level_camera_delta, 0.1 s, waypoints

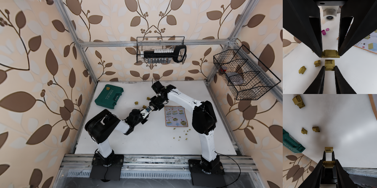R 51 761 478, -42 91 4, 63 32 -71, 32. L 18 802 469, 58 42 69, 62 32 -72, 24. Camera 881, -3 78 63, 100 4 0

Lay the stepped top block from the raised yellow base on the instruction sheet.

R560530490486500487468 L500500500500501499476
